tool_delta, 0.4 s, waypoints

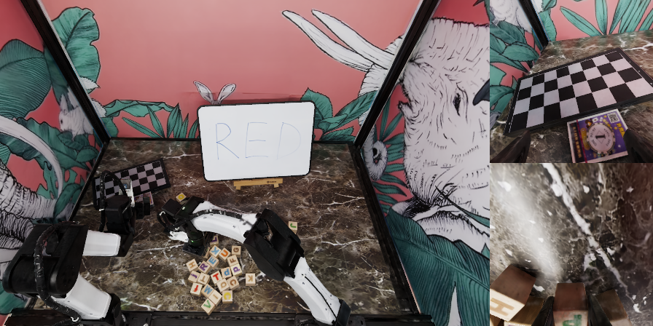R -129 862 343, 0 100 0, 31 0 95, 29. L -396 808 504, -30 40 87, 95 23 22, 93. Camera 893, 1 77 64, 100 -2 0

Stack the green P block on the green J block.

R497501461501499500472
